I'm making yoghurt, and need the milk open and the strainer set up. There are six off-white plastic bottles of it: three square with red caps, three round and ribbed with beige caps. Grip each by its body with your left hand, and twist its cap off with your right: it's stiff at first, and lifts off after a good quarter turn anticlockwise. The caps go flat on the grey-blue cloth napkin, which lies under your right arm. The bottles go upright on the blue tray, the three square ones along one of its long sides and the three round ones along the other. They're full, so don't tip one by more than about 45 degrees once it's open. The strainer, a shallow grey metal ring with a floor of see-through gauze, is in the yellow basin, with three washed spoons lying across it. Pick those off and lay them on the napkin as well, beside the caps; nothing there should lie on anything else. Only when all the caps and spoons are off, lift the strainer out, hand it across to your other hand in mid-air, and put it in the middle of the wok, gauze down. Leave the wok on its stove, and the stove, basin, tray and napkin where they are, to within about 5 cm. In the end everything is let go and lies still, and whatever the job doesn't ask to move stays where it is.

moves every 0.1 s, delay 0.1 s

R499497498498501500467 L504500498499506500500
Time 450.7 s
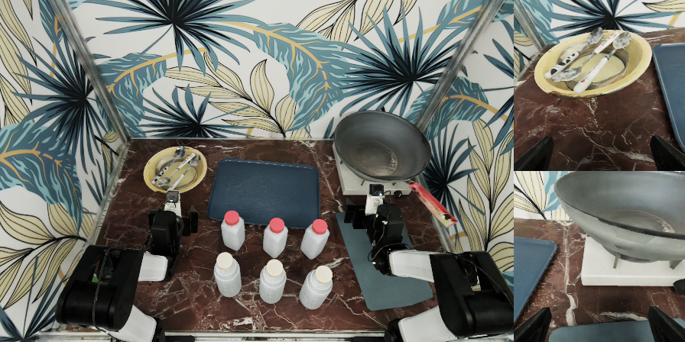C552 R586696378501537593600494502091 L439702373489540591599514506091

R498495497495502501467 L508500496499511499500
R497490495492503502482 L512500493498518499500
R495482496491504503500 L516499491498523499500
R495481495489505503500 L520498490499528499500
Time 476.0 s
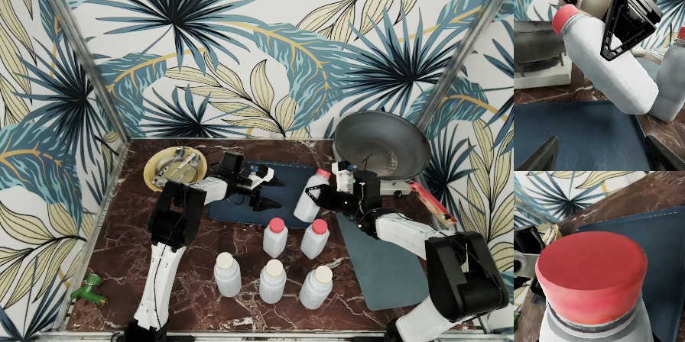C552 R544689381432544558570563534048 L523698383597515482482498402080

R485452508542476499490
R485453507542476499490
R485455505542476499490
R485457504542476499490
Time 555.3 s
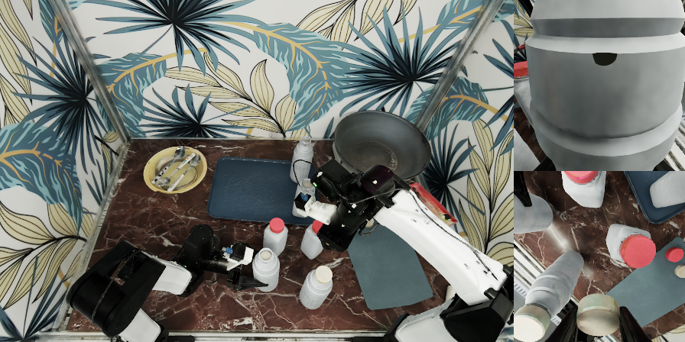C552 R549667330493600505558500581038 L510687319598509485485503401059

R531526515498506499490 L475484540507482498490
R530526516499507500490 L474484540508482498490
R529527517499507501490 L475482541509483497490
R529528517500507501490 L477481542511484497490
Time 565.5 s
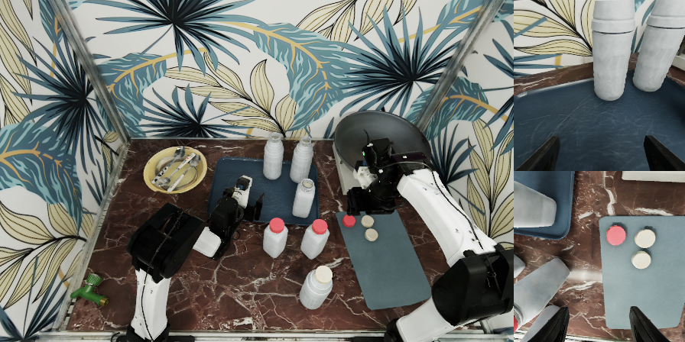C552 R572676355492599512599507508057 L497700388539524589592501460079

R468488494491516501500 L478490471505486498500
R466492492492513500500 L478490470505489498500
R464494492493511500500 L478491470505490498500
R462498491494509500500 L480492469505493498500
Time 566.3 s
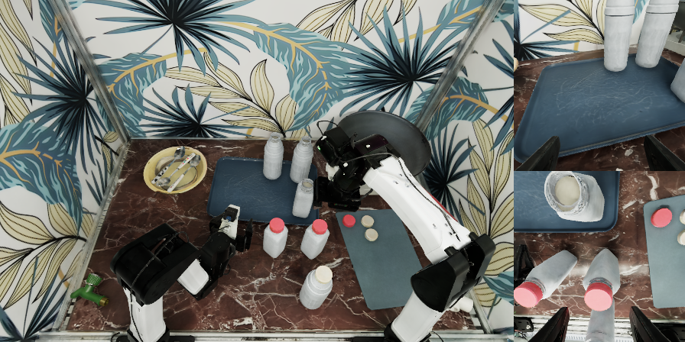C552 R546666351488599509599513494057 L488702364530525592595502469079

R460509495 L502493467504509497500
R459510496499503499500 L510492468504512497500
R459510498499504499500 L517494468503515497500
R473511500499504498500 L515494478503512497500
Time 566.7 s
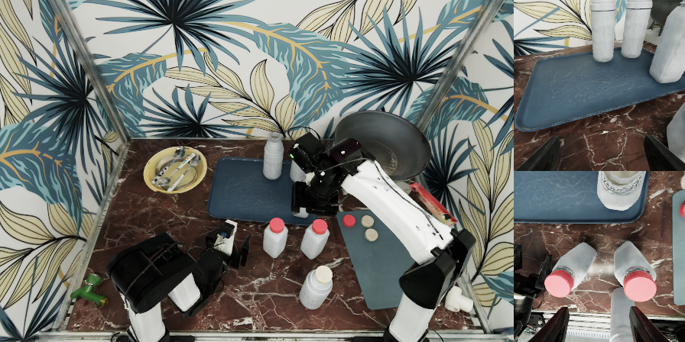C552 R532665347486599509599514495057 L489703352538526589592502460079

R476511501499505498500 L516494482503511498500
R480511502498506497500 L516495485503510498500
R477511502498506497500 L517497484503510499500
R482512502498505497500 L512498487503508499500
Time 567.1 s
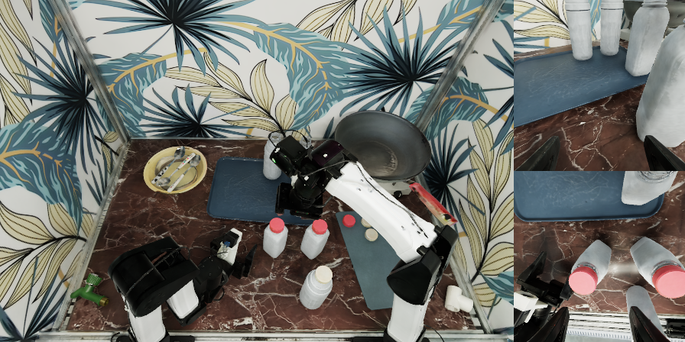C552 R523665346485598510598516491057 L494703346549525583586500449079

R488517501497504495500 L511501491502507500500
R493519502497503494500 L510504493501506501500
R493520503497503494500 L511505493501506502500
R494521503496502494500 L511504494502505502500
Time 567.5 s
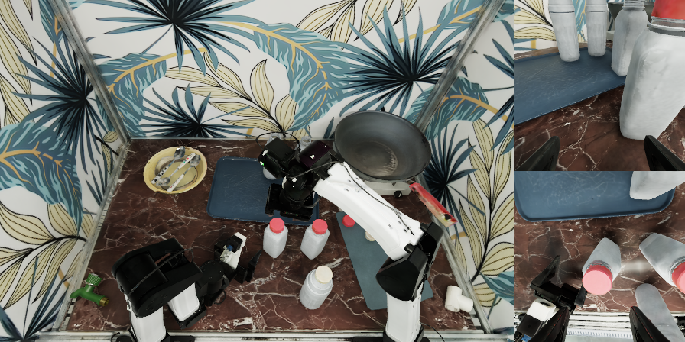C552 R519666345486599509598515488057 L497703343555524580583499444079

R494520503497502495500 L510503496502505501500
R495519503497501495500 L510503497502505501500
R495519502497501495500 L510501498503505501500
R495518502497501495500 L510500499503504501500
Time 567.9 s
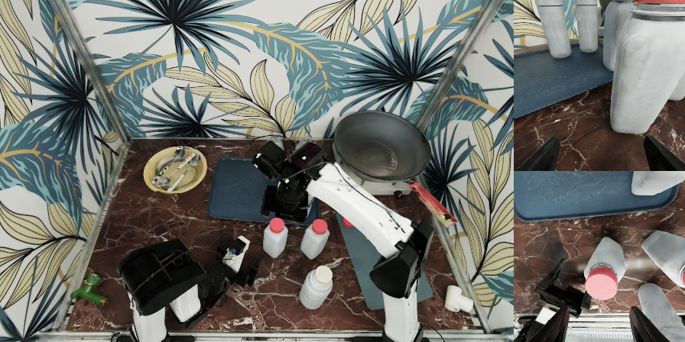C552 R517669345488599507598513486057 L499705341558526577580498440079

R496516503498501495500 L508499500503503501500
R498514503498500496500 L505498501503502500500
R500512503499500496500 L504499501503501501500
R501512503499500496500 L503500502503501501500
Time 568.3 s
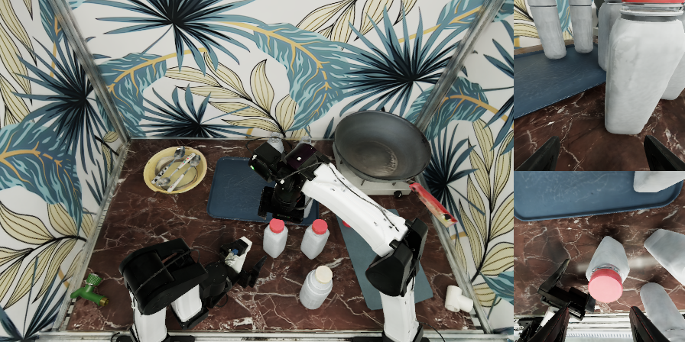C552 R516670345488599506598512485057 L501705340560526576579498438079

R501512503499500496500 L503500502503501501500
R500512503499500496500 L502499502
R500509502499500497500 L501498502
R501505501 L501497501
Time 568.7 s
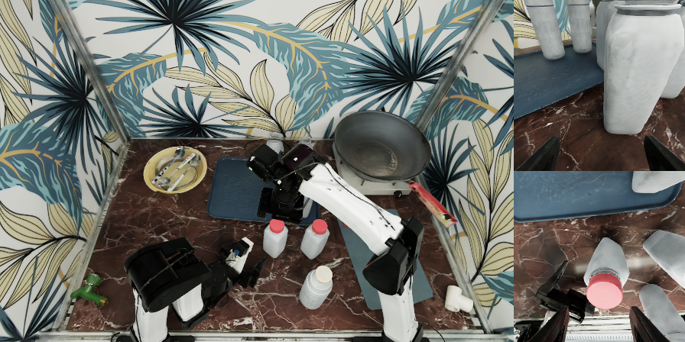C552 R516672346491599505598510485057 L501705340560525575578500437079

hold
hold
hold
hold
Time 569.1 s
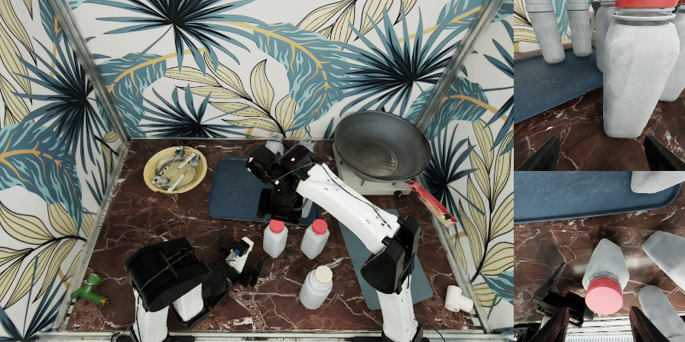C552 R516673346492600505598508485057 L502705341561524576578501437079

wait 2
R500499499500500500508 L505502501499501500500
R500499499500500500508 L510503501499503500500
R500499499500500500505 L516505502500505500500
L520508501499506501500
L522508502499506501500
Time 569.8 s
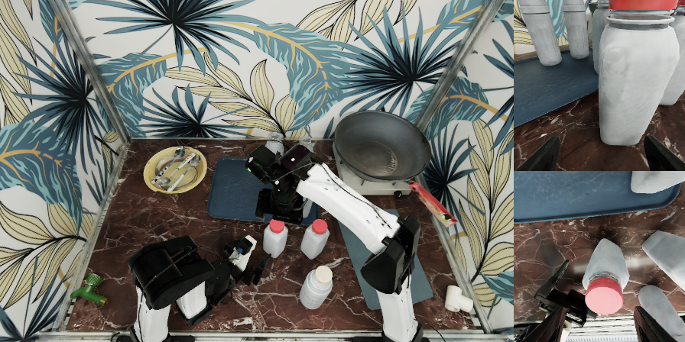C552 R516673346492600505598508485065 L505705342563523575577500436079

L522505503500505500500
L519507505500504501500
L515510505
L512509505
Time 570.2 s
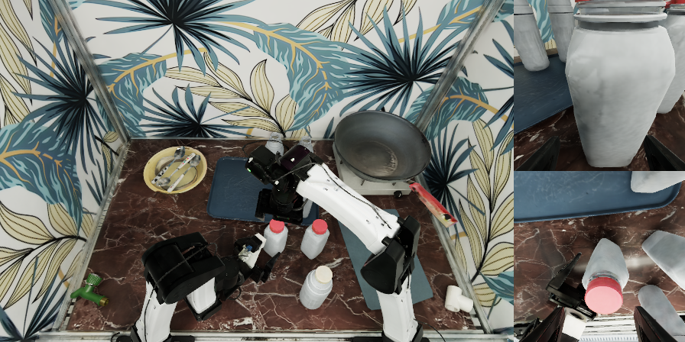C552 R516673346493600505599508485065 L512706344566521572574500432079

L507508503499501502500
L505509502
L504509502498500502500
L506507503
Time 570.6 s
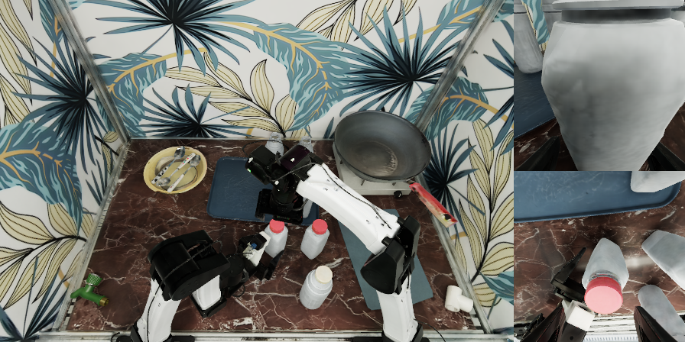C552 R516673346493600505599508485065 L514706346566521572573500432079

L506507504499499501500
L506509504
L503509503498499502500
L501506502
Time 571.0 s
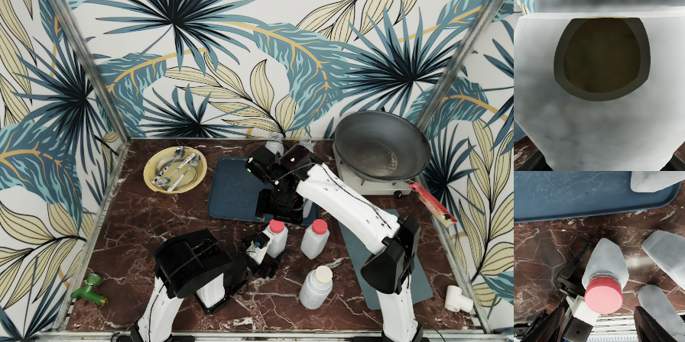C552 R516673346493600505599508485065 L517707347567520572573500432079

L499505500
L498506500498499502500
L498505500498499502500
L498505500498499502500
L499504500
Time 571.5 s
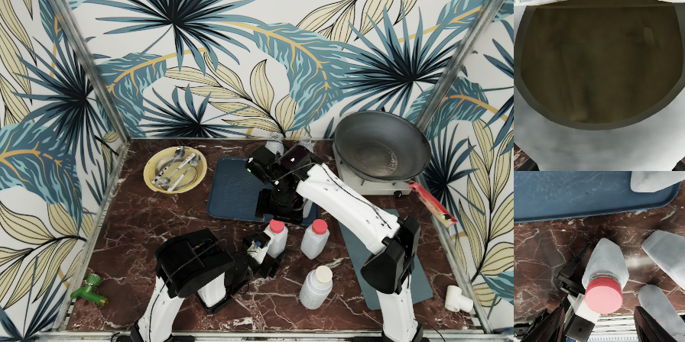C552 R516673346493600505599508485065 L517708348567521572573500432079

L499502500
hold
hold
L500498501
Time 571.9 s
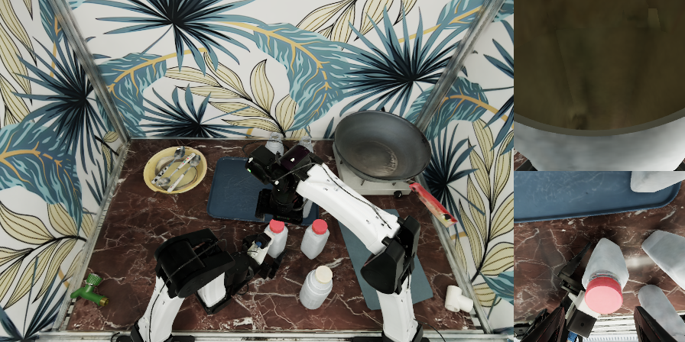C552 R516673346493600505599508485065 L517709347566523571573501432079

L500497500
L500497500
L500497500
L500498500
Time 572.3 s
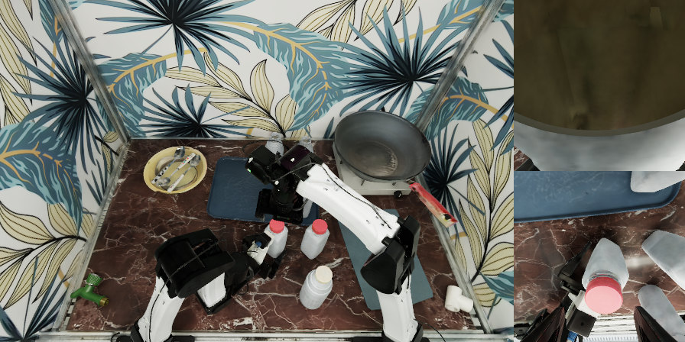C552 R516673346493600505599508485065 L517709348566523572573501432079

L501497500
L501498500
R501501499 L501498500500500499460
R502502499499500499500 L500498500500500499460
R502507499 L500498500500500499460
R502511499498500498500 L500498501501499499460
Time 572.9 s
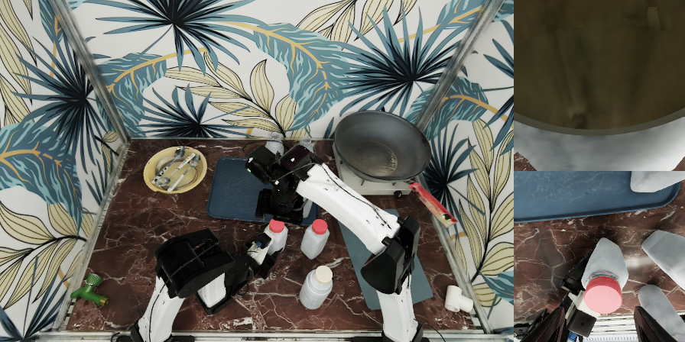C552 R516673346493600505599508485065 L517709347566523571573501432048

R502511499 L500498501501500499460
R501510500497500498500 L500498501501500499460
R500512500497500497500 L500498501
R500515500496500496500 L500498501
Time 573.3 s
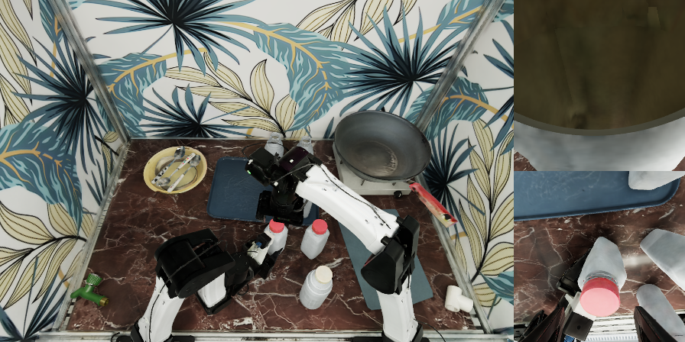C552 R516674345494600504599506485065 L517709347566523572573501432047

R500517500495500495500 L500498500
R500520500494500494500 L500498500
R500519501494500494500 L501498500
R500516500495500495500 L500498500
R501513500496500496500 L501498500
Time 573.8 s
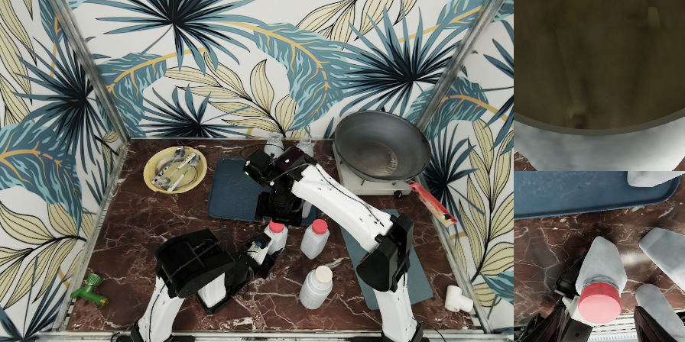C552 R516677345497600501599503485065 L517709347566523572573500432047

R501511500497500497500 L501498500
R501511500497500497500 L501498500
R500511500497500497500 L500498501
R500510500497500498500 L500498500
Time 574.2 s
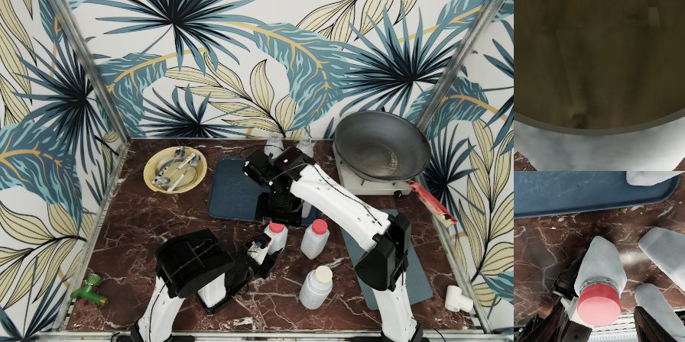C552 R516677345498600500599502485065 L517709347566523572573500432047

R500507500 L500498500
R501503500 L501498500
L500498501
L500498500
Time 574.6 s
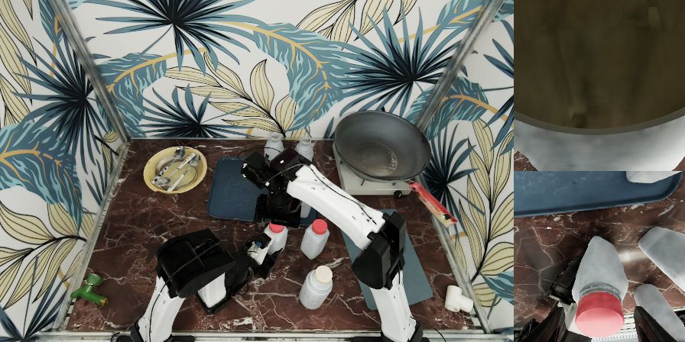C552 R516679345500600498599500485065 L517709347566523572573500432047

L500498500
L500498500
R501500499500500501460 L500498500
R501500500501500501460 L500498500
R500499500502500501460 L500498500
R501499500501500501460 L500498501
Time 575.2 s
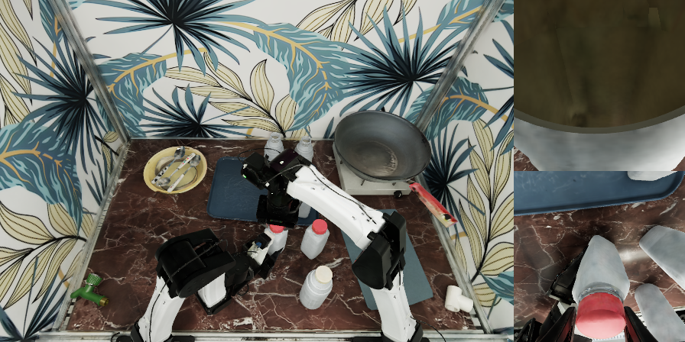C552 R516680345499600498599500485044 L517709347566523572573501432047

R501499501501478500460 L500498500
R501499501501457500460 L500498500
R500499500501439500490 L501498500
R500499500501429500490 L500498500
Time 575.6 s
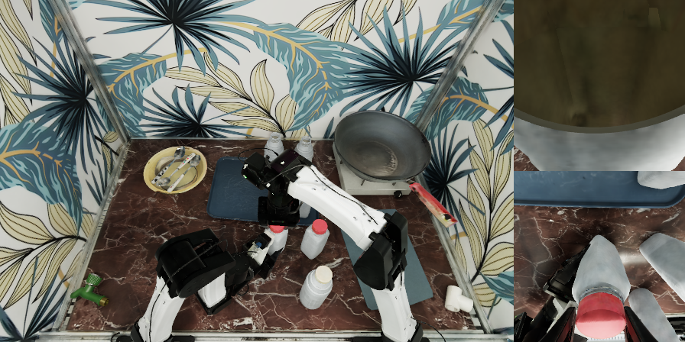C552 R516680345499600498600501504044 L517709347566523572573501432047

R500499500501424500490 L500498500
R501499500501422500490 L500498500
R501499500501421500490 L500498500
R501499500501421500490
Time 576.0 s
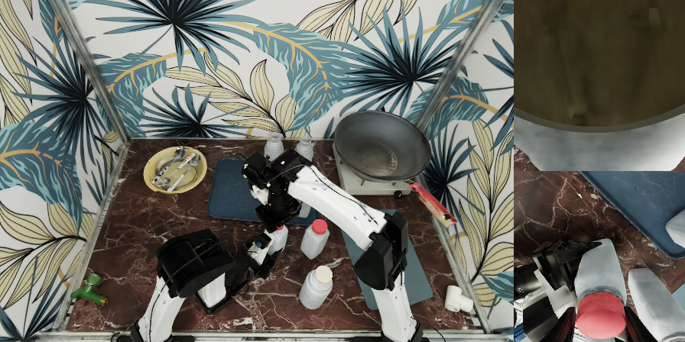C552 R516680346499600498574501567044 L517709347566523572573501432047

R501499499501421499490 L500498501
R501499499501421499490 L500498500
R502495498501442500490 L500498500
R502491499502464500490
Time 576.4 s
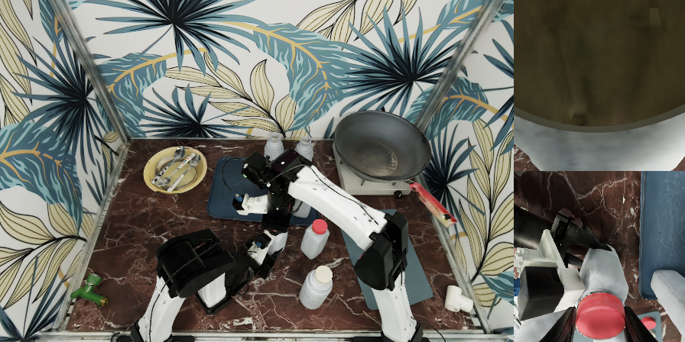C552 R515680346499600499511501599044 L517709347566523572573501432047

R502487499503481501490 L500498500
R502481499504489503490 L500498500
R502482500504494503490 L500498500
R502483500504496503490
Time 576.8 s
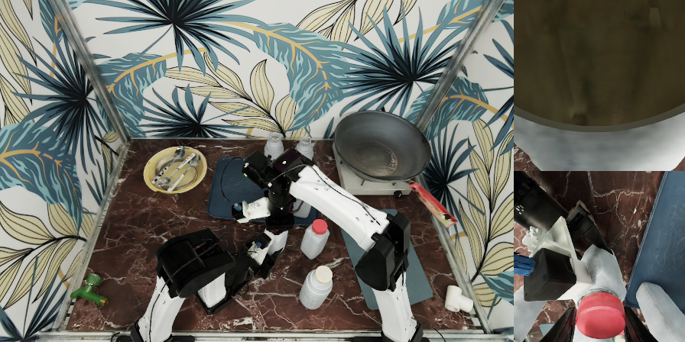C552 R515679346499600500490500599044 L517709347566523572573501432047

R502484499503498503490
R502487499503499502490
R502488499 L500498501
R502489499 L501498501
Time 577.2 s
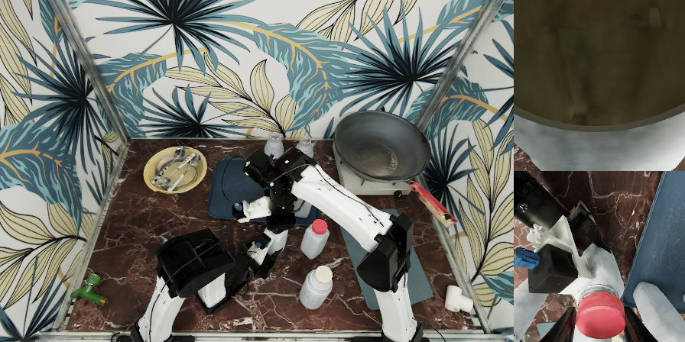C552 R515677347498600502488498599044 L517709347566523572573501432047

R502490500 L501498501
R501493499 L501498500
R500497499
hold
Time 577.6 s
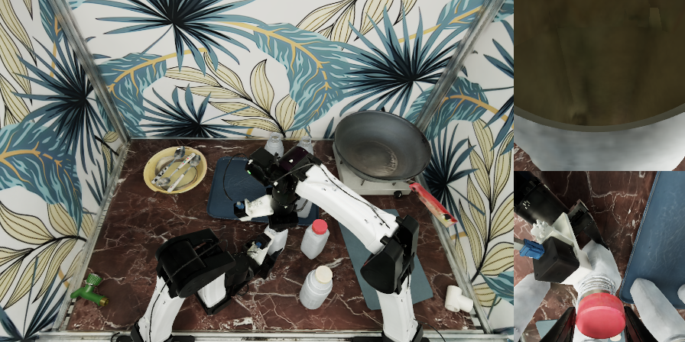C552 R516675346497600504488496599044 L517709347566523572573501432047

L500498501
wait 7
R509499502
R518496504
R529493504499500499490
R538491506499501499490
R540491505499502499490 L503489502502499497490
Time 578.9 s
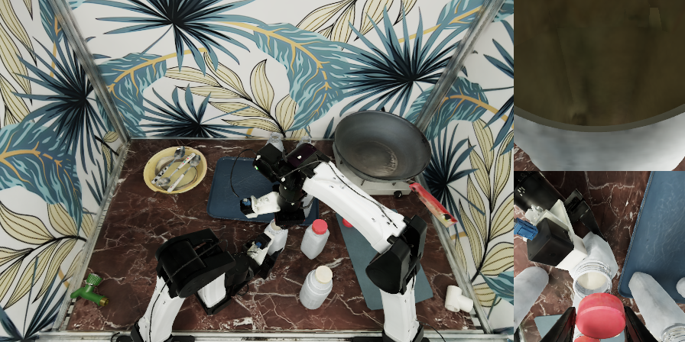C552 R522673348497600505489495599044 L517709347566523572573501432048

R541494504498502499490 L504480503504499495490
R538496504498502500490 L505466505506501492490
R536498504497502501490 L506451506509502490490
R526500502497502501490 L506448506509503489490
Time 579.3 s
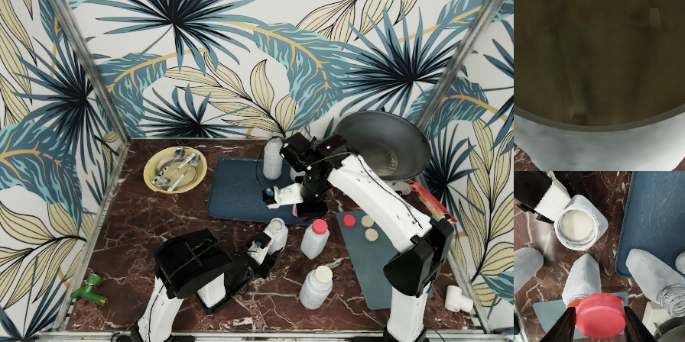C552 R535669352497600506494494600044 L517707347566521572573500432048

R526501502497503502490 L505449509508504491490
R530503503496505502490 L502457513505505496490
R535507503496508503490 L500471524503505500490
R537510505497510503490 L501485532500505504490
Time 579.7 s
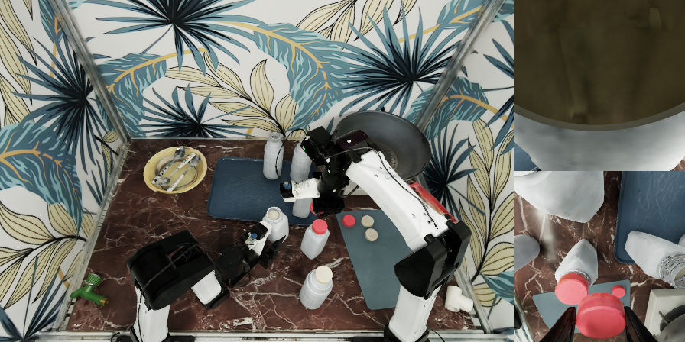C552 R546668354496600504501496600044 L517690350570505572572498430048

R535516503498512503490 L503503537498505508490
R530520504499513503490 L504517537495506511490
R527525505499515503490 L505523536494507511490
R525528506500516503490 L505527537493508511490
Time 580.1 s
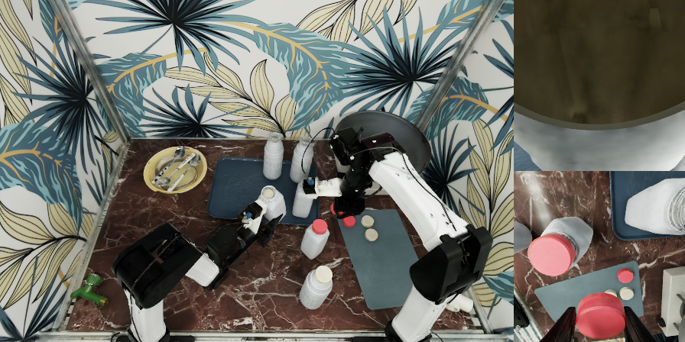C552 R560672355496600502515499599044 L515682363570499572572501430048

R523532506500518503490 L504532536492509511490
R522533506501520502490 L504533536492509511490
R519534507501521502490 L504534535492510510490
R518536507501522502490 L504536535492510510490
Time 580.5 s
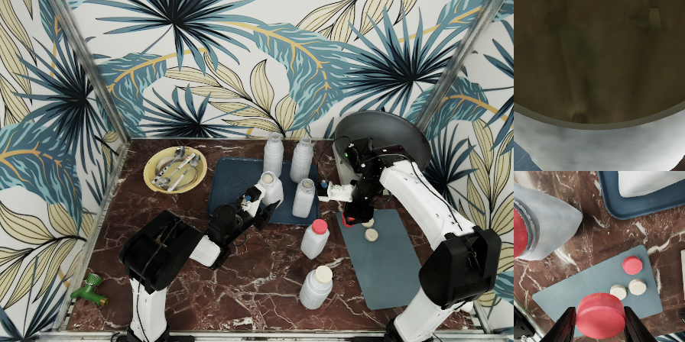C552 R569682355496600500532501595044 L514684375572501569569504428048

R517538507501523501490 L504544528492512510490
R516539506502523501490 L504552523491513510490
R514539506502522501490 L504553511489511509490
R514539506502522500490 L505550502488508509490
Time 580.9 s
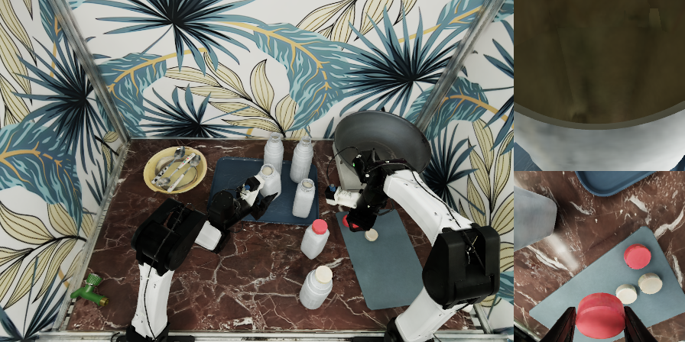C552 R576694355496600499552503586044 L513692386577505564564507423048

R509527507503516500490 L505536497489506507490
R507528506502513500490 L504530497490505506490
R506529505501510500490 L503529498490503506490
R506532502500510499490 L502533498489503506490
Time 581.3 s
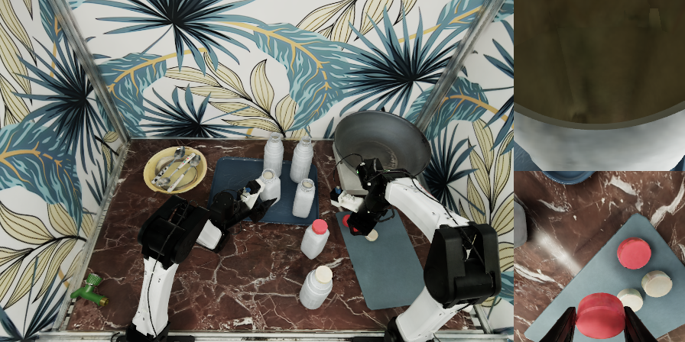C552 R579701356496600502564501577044 L514698385579510561560505421048

R505527501499508499490 L502531499490502506490
R503526501499505499490 L501531498489502506490
R502524501499504499490 L501528498490502506490
R502525499498503499490 L501527498490502506490
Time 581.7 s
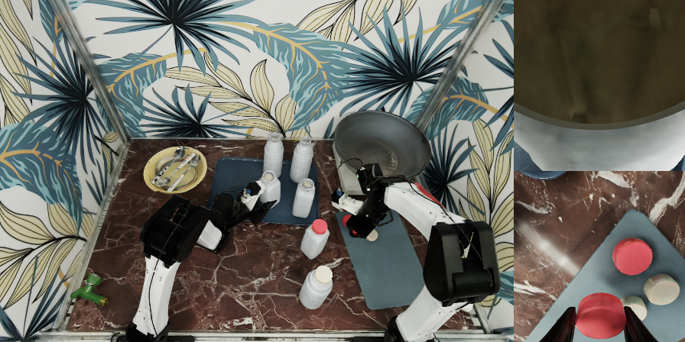C552 R580706357496600504568500574044 L514700385579511560560504420048

R502525498497503499490 L501529498489502506490
R502523498497503499490 L501529498489502507490
R502523497497502499490 L501530497488502507490
R502522497497502499490 L501531497488502507490
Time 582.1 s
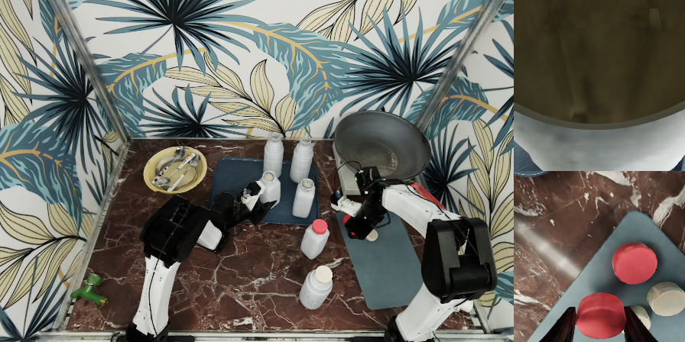C552 R580710358496600504568500573044 L514701385579512560560504420048

R502522496497502499490 L501529497489502506490
R502519496497502499490 L501528498490502506490
R502516495497502499490 L501527498490502506490
R502514495497502499490 L501526498490502506490
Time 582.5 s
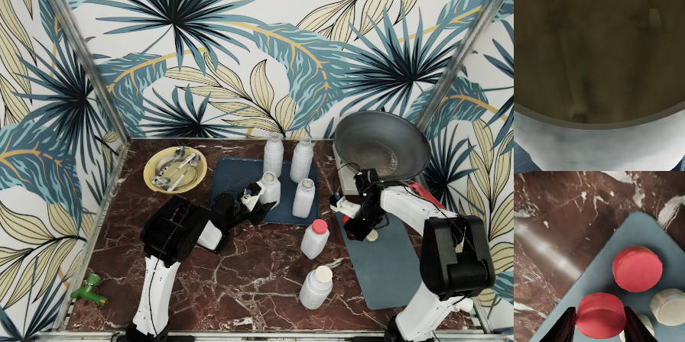C552 R580712358496600504568500573044 L514702385579514560560503420048

R502513494497502499490 L501525498490502505490
R502513494497502499490 L501525498491502505490
R502513494496502499490 L501523498491502505490
R502511495497502499490 L501519498492502504490
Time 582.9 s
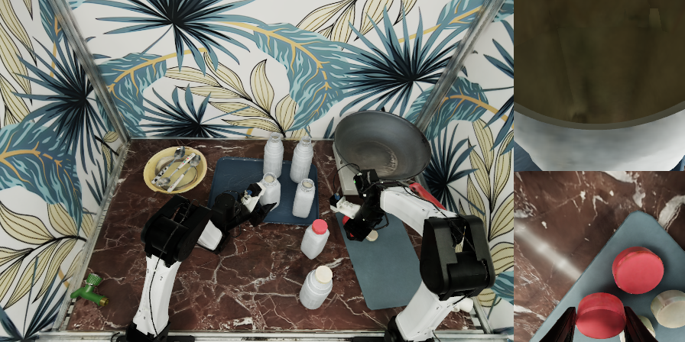C552 R580713358496600504569500573044 L514705384579517559560502420048

R502507497 L500513499494501503490
R501503499 L500508499496501502490
L499505499
L499504499
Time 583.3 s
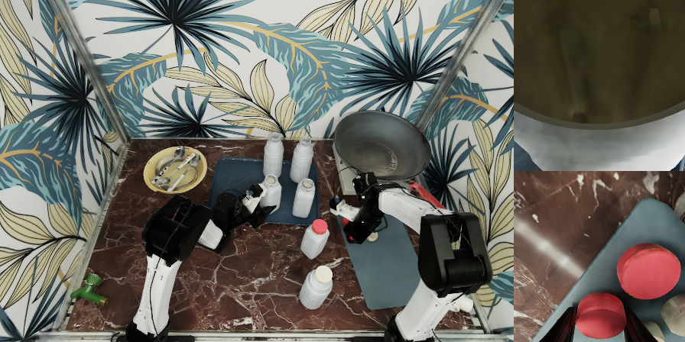C552 R580716357497600502570501571044 L514708384579521557558500419048

L498504499
L498503499
L498503499
L498503500
L499503500
L499503499
L499503500
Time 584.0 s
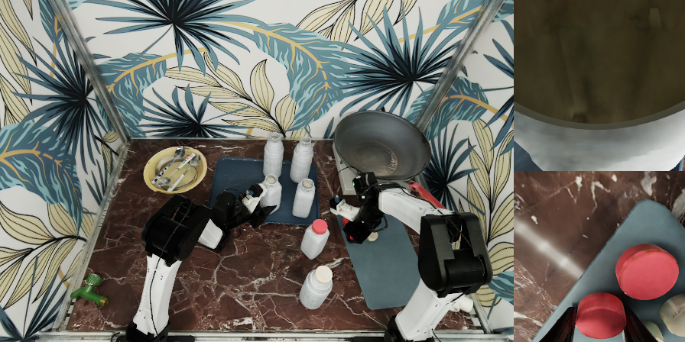C552 R580716357497600502570501571044 L514708384580521557558500418048

L499503500
L499503500
R500499500500500500515 L499503500499499501540
R500499500500500501515 L499502500499499501540
R500488499500500500514 L493500495499499501536
R500478499 L486498490499500501505
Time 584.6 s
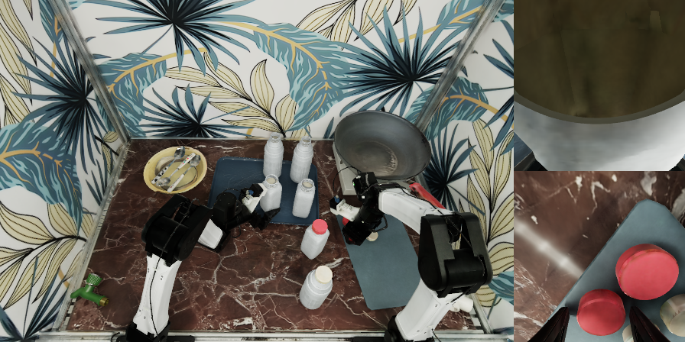C552 R581716357497600502570501571058 L514708384580521557558500418086

R499464497500502501500 L478495483
R498453496501504502500 L474492478499502500500
R493447488501510503500 L476490473500504499500
R489447481500515504500 L480490469501505499500
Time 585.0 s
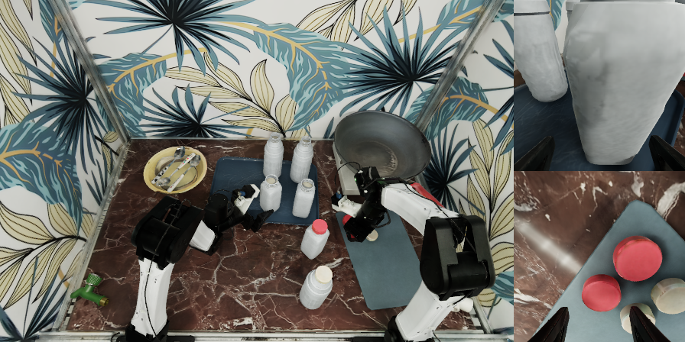C552 R581706356497600501572501569058 L506705381579522558559499420089

R484453473498521505500 L489491463502508499500
R480457469496524506500 L497491460502509499500
R477460467496527507500 L505491458502511499500
R478461468496529507500 L508492458502511498500
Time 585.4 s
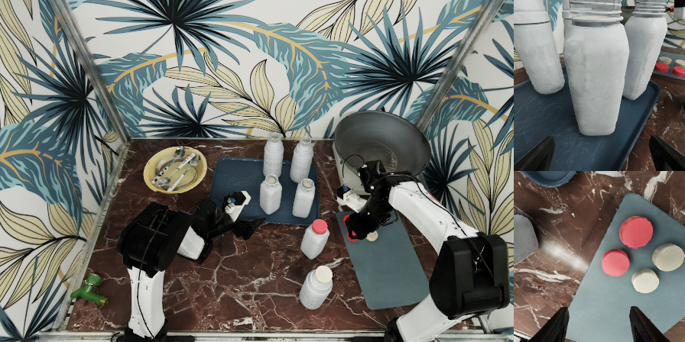C552 R577696350495600501583504555058 L502703373581521554556499417089

R477461470497530507500 L512494457502512498500
R477461471498531507500 L515496456501513499500
R477461472498531508500 L517496455501514499500
R477461472498531508500 L517495456501514499500
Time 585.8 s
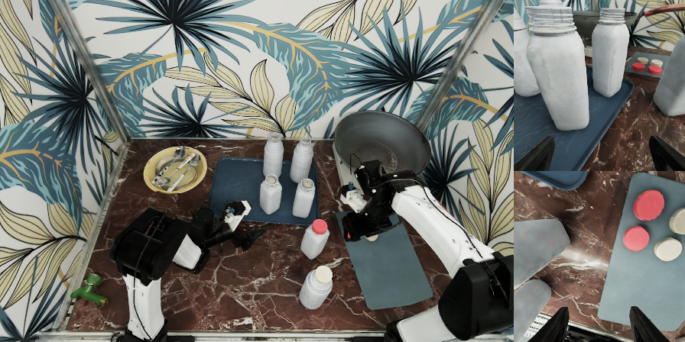C552 R571686342490599500594510531058 L504701362586519547548499412089

R477462474498532508500 L517496457501514498500
R477463474498532508500 L517498456501514499500
R478464475498532507500 L517498456500514499500
R479464475499532507500 L516498456500514499500
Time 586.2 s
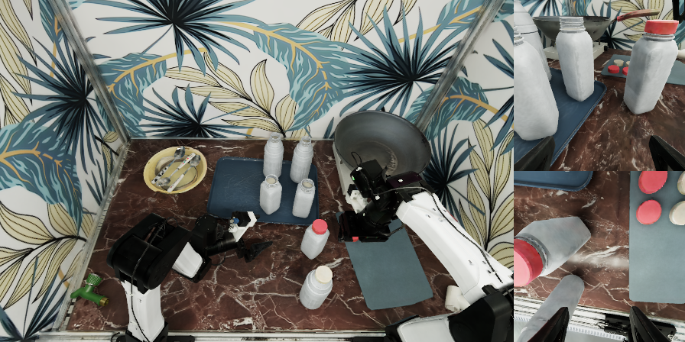C552 R564677335484599502599516504058 L509699352591518536537499407089

R479463477499532507500 L516497457501514498500
R480464477499532507500 L516499457500514498500
R480465478499533507500 L516500457500514499500
R480467477499533506500 L516499457500514499500
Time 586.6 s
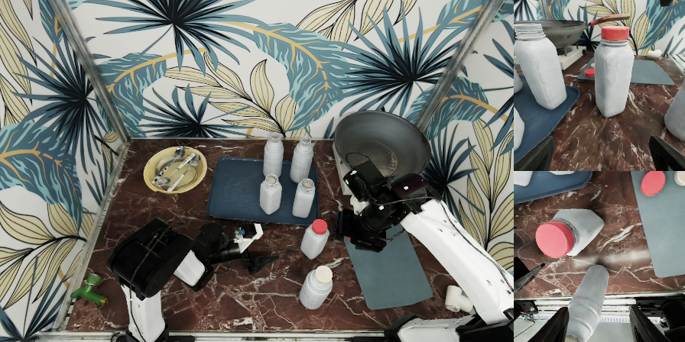C552 R556667328480598505595521477058 L515697341596516525525499403089

R479471474498534506500 L516498458500513499500
R479473473499534505500 L516499458500513499500
R489481481499527503500 L511501469499510499500
R491486483499524502500 L509503472499509499500
